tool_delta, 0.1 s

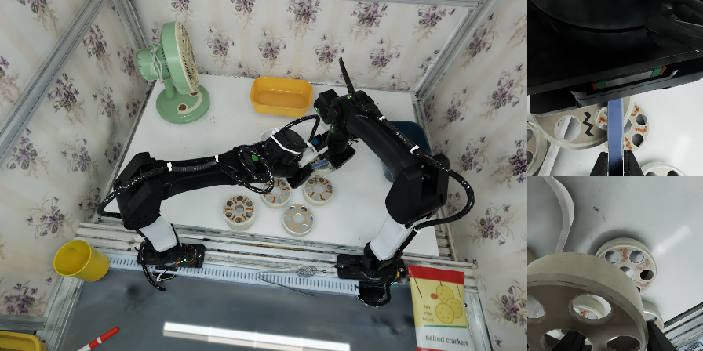R 199 740 458, 1 100 0, 65 -1 -76, 43. L 135 715 423, 68 65 33, 44 0 -90, 10. Camera 894, 0 87 49, 100 0 0

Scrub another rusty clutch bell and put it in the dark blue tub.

R497502503499500501457 L480512505498493502490
